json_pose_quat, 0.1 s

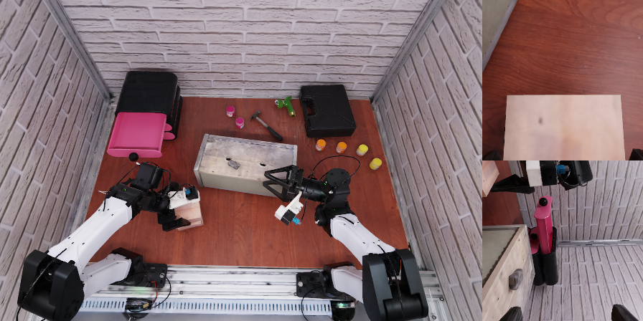R 252 -94 226, 20 98 -1, 2 0 100, 60. L 194 162 83, 14 -54 -83, -97 -26 0, 87. Camera -94 -28 961, 48 2 -88, 6 -100 1
{"right": {"position": [0.252, -0.094, 0.226], "rotation": [0.061, 0.078, 0.705, 0.702], "gripper": 0.060}, "left": {"position": [0.194, 0.162, 0.083], "rotation": [0.180, 0.759, -0.581, 0.232], "gripper": 0.087}}

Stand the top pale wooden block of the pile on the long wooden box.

{"right": {"rotation": [0.062, 0.078, 0.706, 0.702]}, "left": {"gripper": 0.085}}
